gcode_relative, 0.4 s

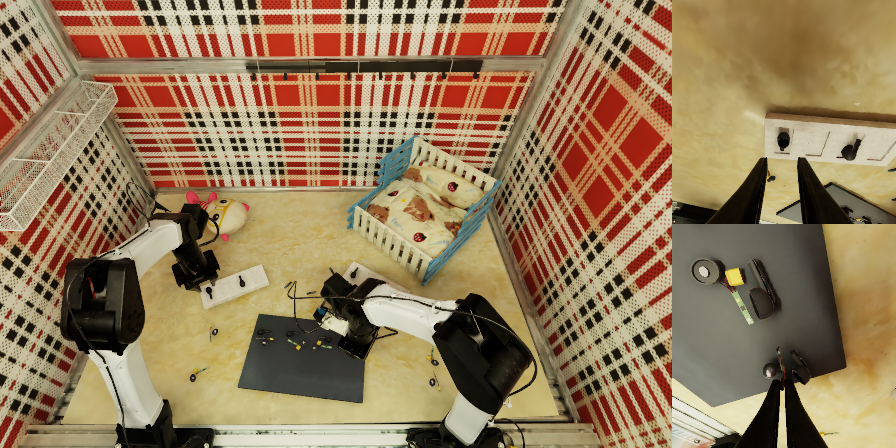R 203 -108 31, 1 1 -100, 87 -49 0, 4. L 360 290 59, -1 0 -100, 49 -87 -1, 29. Camera -118 -56 885, 64 0 -77, 0 -100 0

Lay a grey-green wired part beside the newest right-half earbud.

T1 G91 G1 X-0.3 Y-0.4 Z-0.2 A0.2 B-0.1 C0.0 S18.8
T2 G91 G1 X0.0 Y0.0 Z0.0 A0.0 B0.0 C0.0 S29.7
